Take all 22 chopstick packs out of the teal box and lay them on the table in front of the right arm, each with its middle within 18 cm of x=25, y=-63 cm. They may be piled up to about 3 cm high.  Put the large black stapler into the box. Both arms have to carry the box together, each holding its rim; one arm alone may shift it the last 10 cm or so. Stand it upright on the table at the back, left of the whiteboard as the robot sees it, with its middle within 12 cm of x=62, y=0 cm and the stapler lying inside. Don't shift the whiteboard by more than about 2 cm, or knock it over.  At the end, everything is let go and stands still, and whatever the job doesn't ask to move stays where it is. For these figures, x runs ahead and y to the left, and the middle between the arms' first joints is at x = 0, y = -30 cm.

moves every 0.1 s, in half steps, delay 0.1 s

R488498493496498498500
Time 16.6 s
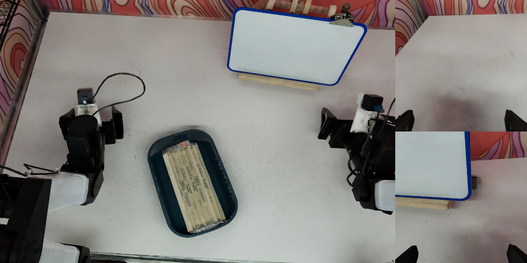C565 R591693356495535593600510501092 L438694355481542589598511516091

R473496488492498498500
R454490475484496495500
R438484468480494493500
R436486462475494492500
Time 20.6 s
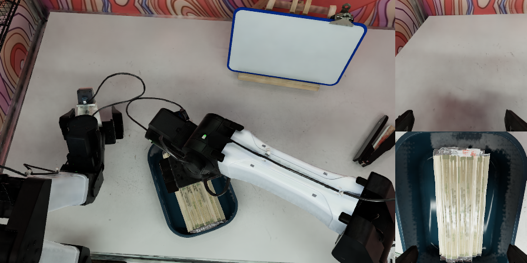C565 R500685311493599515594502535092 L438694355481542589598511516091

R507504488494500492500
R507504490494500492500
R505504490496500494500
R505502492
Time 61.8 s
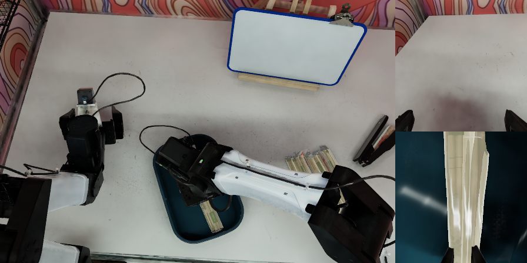C565 R504711308495599510591500541019 L438695355481542589598511516091

R511528489494500494495
R511528489494500494491
R511528489494500494495
R511528489494500494495
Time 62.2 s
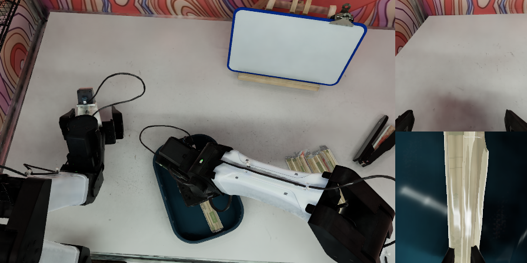C565 R504711308495599510591500541018 L438695355481542589598511516091

R511518489494500494495
R511508489494500494505
R511498489494500494500
R511488489494500494500
R511470491494500494500
R514452493494500494500
R516424495494500494500
R518396497
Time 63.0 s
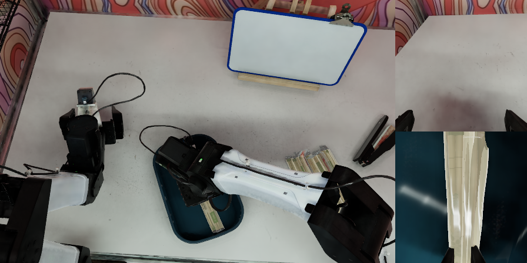C565 R505710307497600509591499541019 L438695355481542589598511516091

R512372501
R510358503
R510362501502500506500
R512364499504500508500
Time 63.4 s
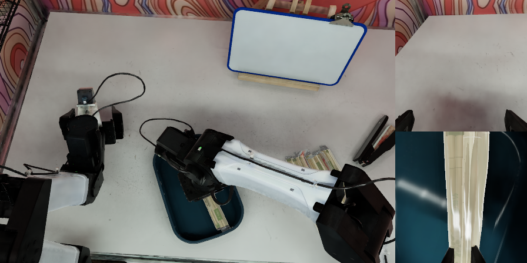C565 R507702308501600505591497541019 L438695355481542589598511516091

R510386497505500510500
R508406498505500510500
R506420498505500510500
R500426500505500512500
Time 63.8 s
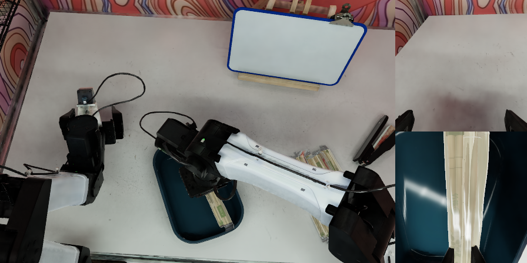C565 R508695307503600504591496540019 L438695355481542589598511516091

R496426502507498514500
R494426502507498514500
R494432502507500514500
R498448500507500510500
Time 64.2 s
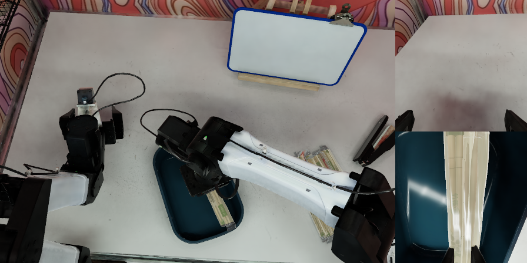C565 R508691308501600505591497541019 L438695355481542589598511516091

R500474500
hold
R500510500
R498510502
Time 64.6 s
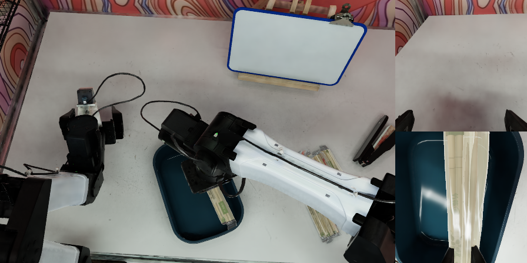C565 R508685307497600507591500541019 L438695355481542589598511516091

R498510502
R498510502
R498510502
R498510502
R498508502
R498508502
R498508502
R498504502
hold
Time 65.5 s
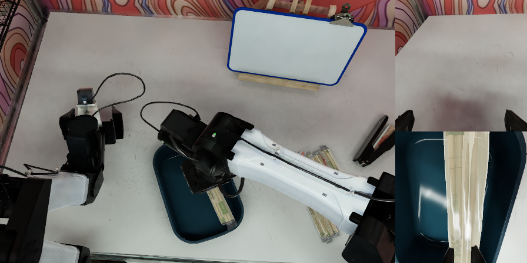C565 R508686308498600507591499541019 L438695355481542589598511516091

hold
hold
R524500501
R548500501500502500500
R576498499
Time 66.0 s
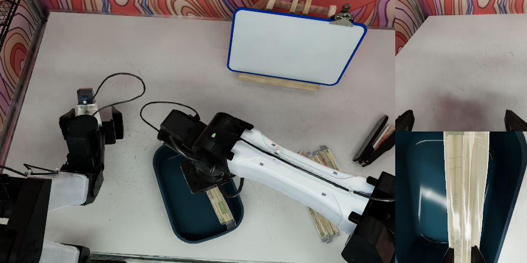C565 R509687308498600507591499541019 L438695355481542589598511516091

R590482502502504504500
R588468505506502508500
R586470503507500510500
R586480501504498508500
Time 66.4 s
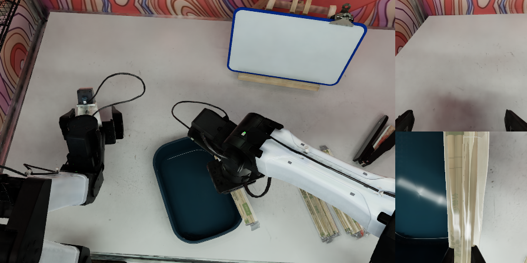C565 R523688308500600505593498537019 L438695355481542589598511516091

R588488499502498504500
R588492499
R586494497502498506500
R588496497502498506500
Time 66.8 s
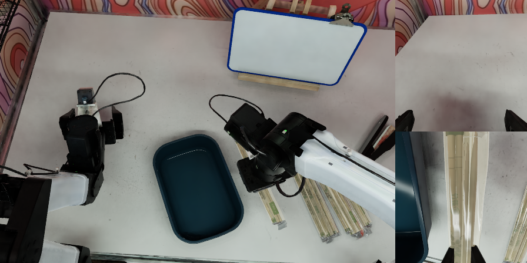C565 R538688309500600506594498535019 L438695355481542589598511516091

R586498497504498506500
R582504495502496506500
R582508495502494506500
R580512495502494506500
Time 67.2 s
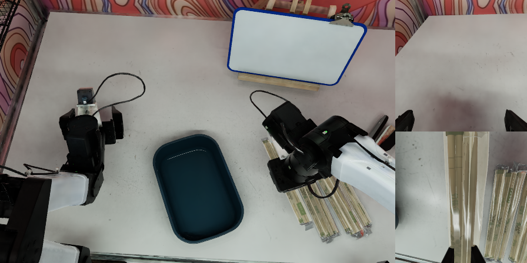C565 R553689309500600506595498532019 L438695355481542589598511516091

R580514495502494506500
R578516495502494506500
R576518495502494506500
R556538495502492506500
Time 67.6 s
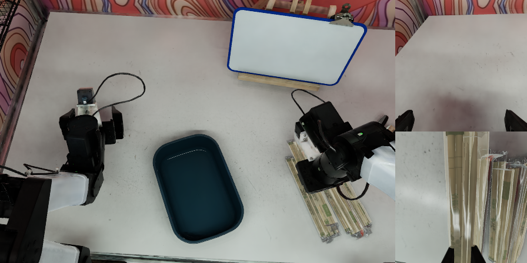C565 R568692309501600506596497529019 L438695355481542589598511516091

R538554494502490508500
R512566495504490508500
R496566500504490508500
R488554507506492508500
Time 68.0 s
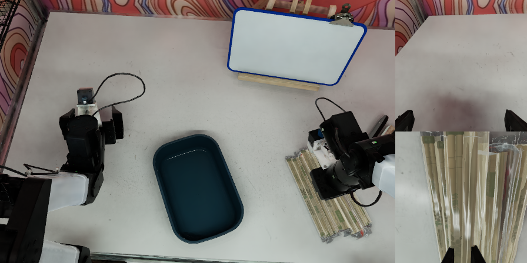C565 R576701308501600505595497530019 L438695355481542589598511516091

R488546507504496508500
R488526505504496508519
R490512503504498508519
R492506498502498508513
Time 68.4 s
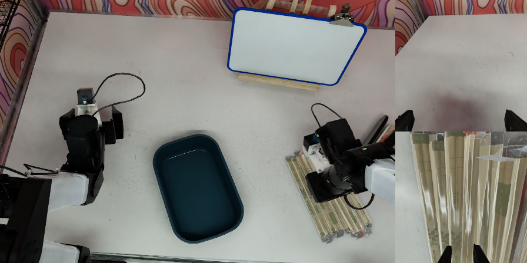C565 R576707309501600507595497532031 L438695355481542589598511516091

R494504492500498506500
R493504490498498506500
R493504488496498506500
R495472490498498504500
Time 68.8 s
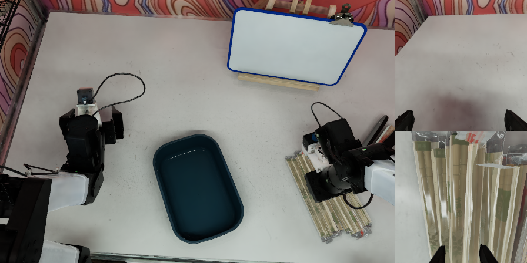C565 R575708309500600509595498532037 L438695355481542589598511516091

R498442494
R508416503500506502500
R517402517502514502500
R540424526498530502500
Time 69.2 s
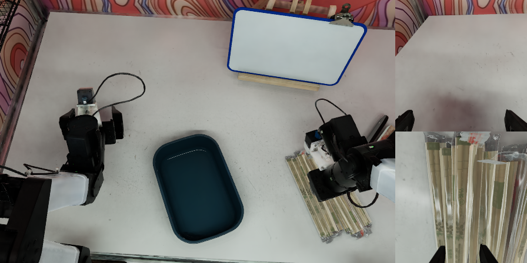C565 R575701310498600509595499531037 L438695355481542589598511516091

R558450526494542500500
R568472530494550500540
R568486536494554500540
R567490542494554500536
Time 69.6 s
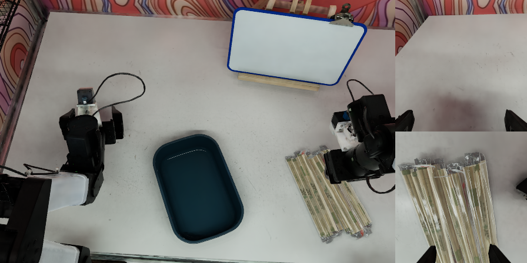C565 R584693316499600510599500511066 L438695355481542589598511516091

R567488548496556500515
R567486552498556498508
R569488550500558498500
R569488550500558498500
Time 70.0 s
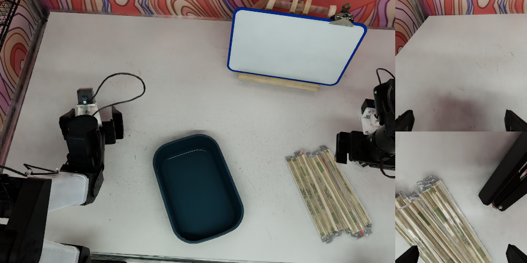C565 R595693324501600508599501483090 L438695355481542589598511516091

R571490548498558498500
R548490533498542498500
R544492529498538498500
R542492523498536496500
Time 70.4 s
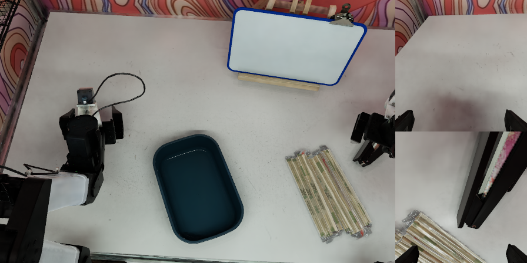C565 R605692331502600508591502459090 L438695355481542589598511516091

R546492529498538496500
R537494522498530496500
R533494514496526496500
R527494512496522496500
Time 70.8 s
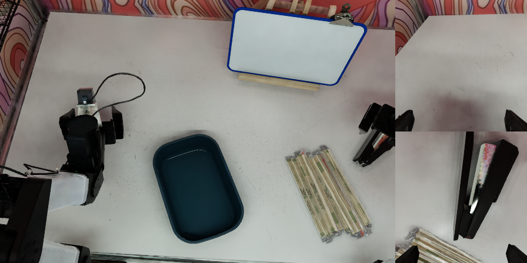C565 R610692335502600508584502446090 L438695355481542589598511516091

R529494514496522496500
R529494512498520494500
R525494510498518494500
R525494508496518494500
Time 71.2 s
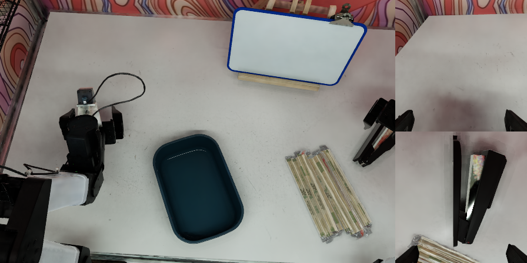C565 R613691337503600507579502439090 L438695355481542589598511516091

R525494510496518496500
R525496508496516496500
R518498505496512494500
R512498501496510494500
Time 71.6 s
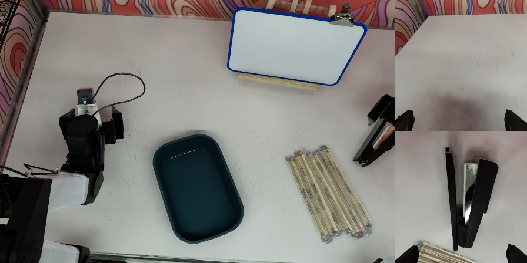C565 R615691339503600507576502434090 L438695355481542589598511516091

R510496499496506494500
R510496501498506494500
R510496501498504494500
R510496501498504494500
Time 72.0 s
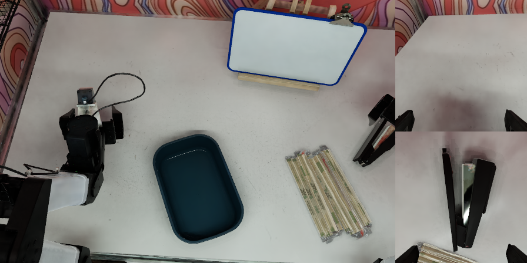C565 R616691339503600507574502433090 L438695355481542589598511516091

R508496502498504496500
R506500500
hold
hold
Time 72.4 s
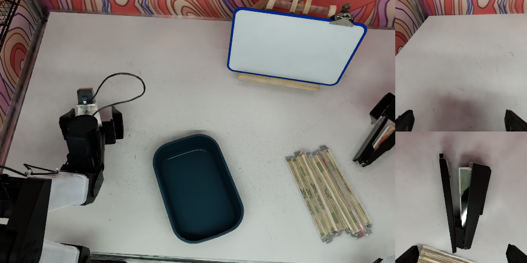C565 R617691339505600506573500432090 L438695355481542589598511516091

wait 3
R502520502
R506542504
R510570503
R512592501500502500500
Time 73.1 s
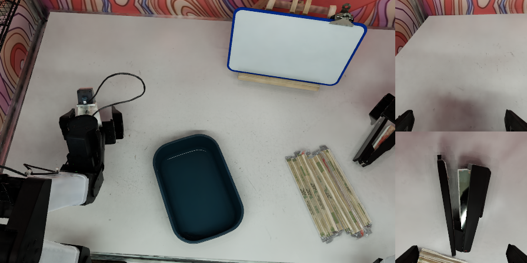C565 R617693339506600505573500431090 L438695355481542589598511516091

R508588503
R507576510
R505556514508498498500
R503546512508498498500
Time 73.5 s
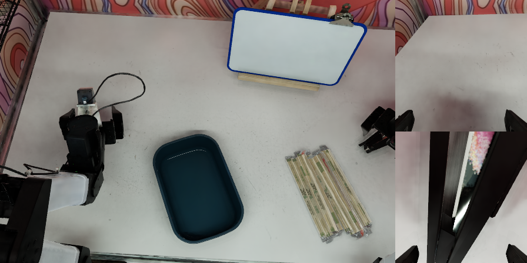C565 R618706338505600502572498431090 L438695355481542589598511516091

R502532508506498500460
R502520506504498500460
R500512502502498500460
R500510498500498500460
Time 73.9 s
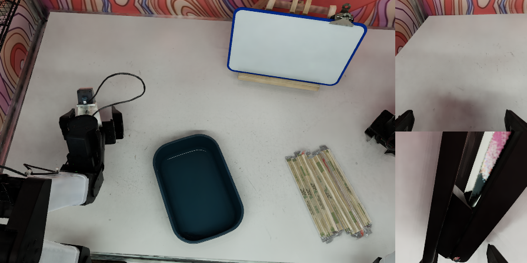C565 R618710340506600505572499431047 L438695355481542589598511516091

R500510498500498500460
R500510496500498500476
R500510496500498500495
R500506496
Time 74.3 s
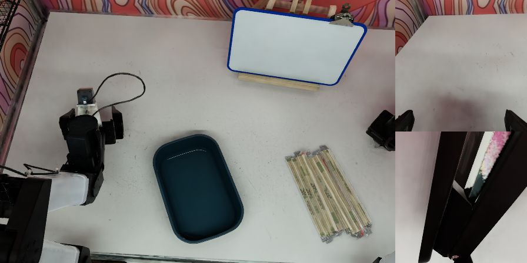C565 R619710340506600505572500431000 L438695355481542589598511516091

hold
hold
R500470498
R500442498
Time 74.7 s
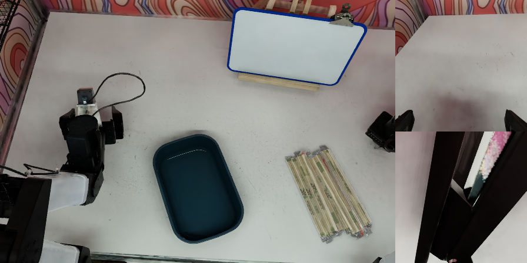C565 R619711340506600505572500431000 L438695355481542589598511516091

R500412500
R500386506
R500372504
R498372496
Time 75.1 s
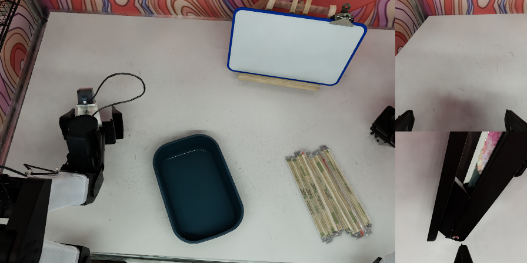C565 R619703340505600504573499431000 L438695355481542589598511516091

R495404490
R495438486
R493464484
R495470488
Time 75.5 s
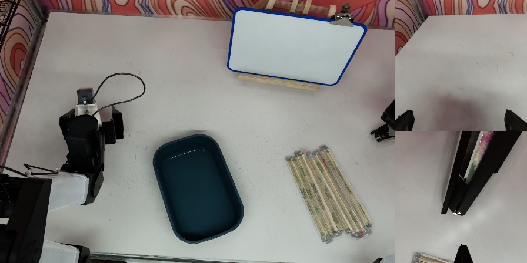C565 R619693341505600504573499431000 L438695355481542589598511516091

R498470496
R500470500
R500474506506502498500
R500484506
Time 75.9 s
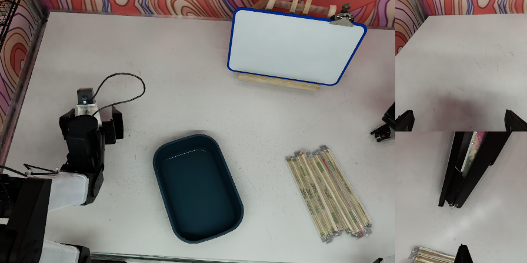C565 R619690339505600504573499431000 L438695355481542589598511516091

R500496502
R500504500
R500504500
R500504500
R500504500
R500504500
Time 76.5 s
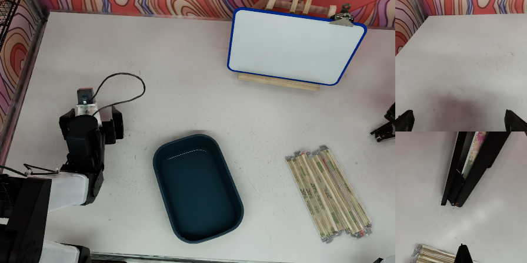C565 R619688340506600505572499431000 L438695355481542589598511516091

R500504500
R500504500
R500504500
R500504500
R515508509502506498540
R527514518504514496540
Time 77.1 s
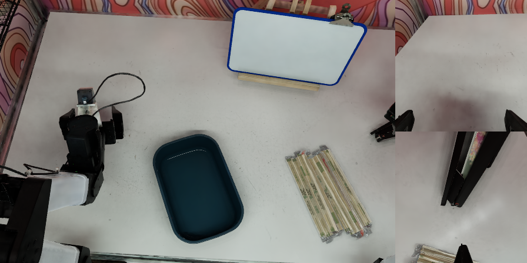C565 R619688340506600505572499430007 L438695355481542589598511516091

R540518532505522492540
R553522539507528490540
R557526545507530490540
R559526544509532487526
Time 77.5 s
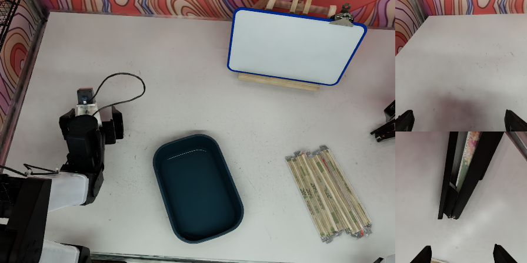C565 R624690343510599507565499424073 L438695355481542589598511516091

R559524546509532487510
R559524546509532487500
R559528546509532487500
R559534544509532487500
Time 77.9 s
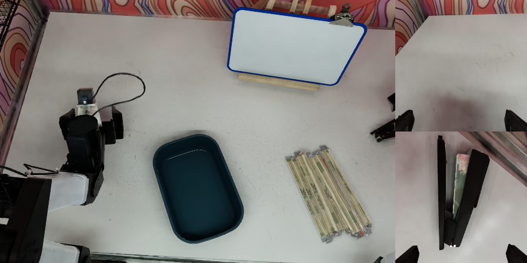C565 R631693348516598508552498415090 L438695355481542589598511516091

R544552531505524490500
R529562522503516492500
R519564515502508496500
R512554507
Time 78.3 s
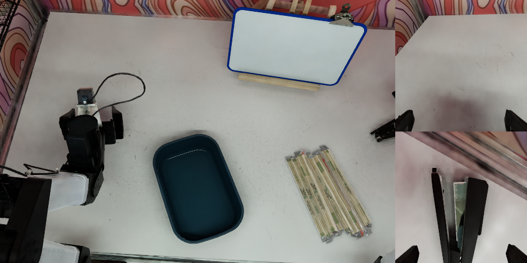C565 R637698353522597509543499410090 L438695355481542589598511516091

R508554503
R508550500
R506552498
R506550498
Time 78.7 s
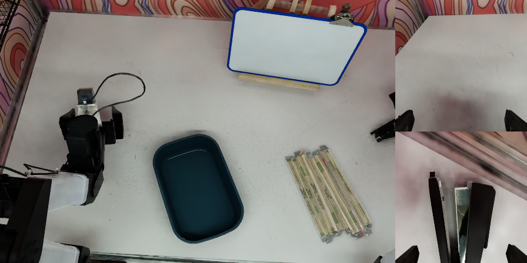C565 R638702354522597510542500409090 L438695355481542589598511516091

R506548498
R506546496
R506546496
R506546494
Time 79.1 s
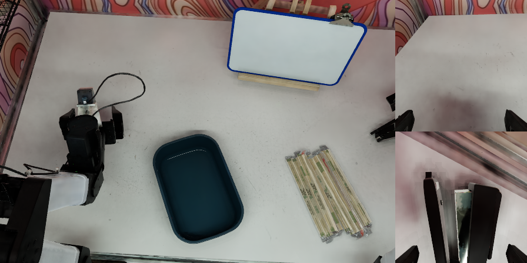C565 R638706354522597511542500409090 L438695355481542589598511516091

R506542494
R504536494
R504530494
R504528494
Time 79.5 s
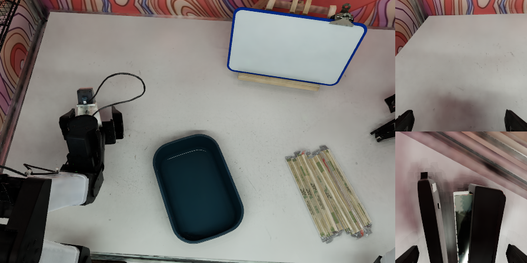C565 R638708354522597511542501409090 L438695355481542589598511516091

R504528494
R503528492
R502526492
R502516494
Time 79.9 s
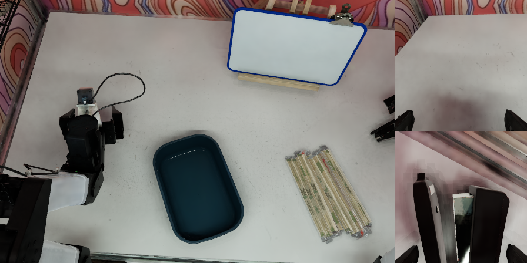C565 R638710354522597510541500409090 L438695355481542589598511516091

R502504500
hold
hold
hold
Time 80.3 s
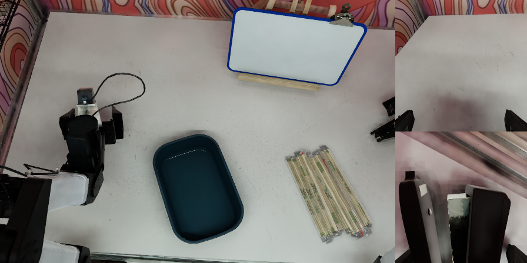C565 R638711353522597509541499409090 L438695355481542589598511516091

hold
R500500500500500500492
R500500500500500500492
R500500498500500500484
R500500498500500500484
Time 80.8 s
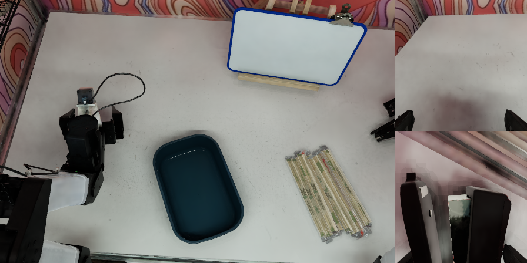C565 R638711354522597509541499409081 L438695355481542589598511516091

R498500498500500500484
R498500498500500500484
R498500498500500500484
R498500498500500500484
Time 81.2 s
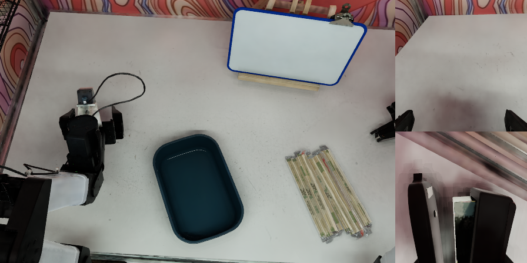C565 R639711354523597510541499409056 L438695355481542589598511516091

R498500496500500500484
R496500496498500500489
R496500494498500500492
R496500496498500500492
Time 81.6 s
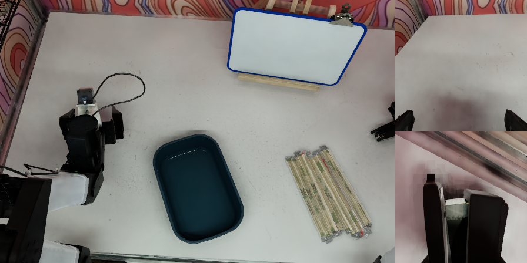C565 R639711354523597510541500409048 L438695355481542589598511516091

R498500494
R498500494
R500500494
R498500494
R498500494
R498500494
R500500494
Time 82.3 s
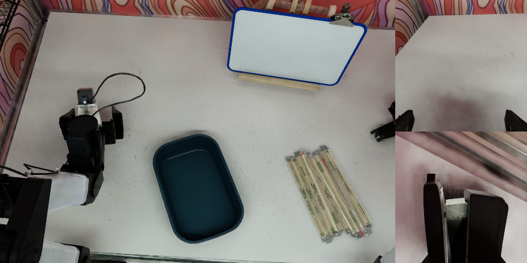C565 R639711354523597510541500409048 L438695355481542589598511516091

R500500494
R500500496
R498500496
R498500496
R500500496
R500500496
R496470494
R492442493
R490414495
R491386509506500500490
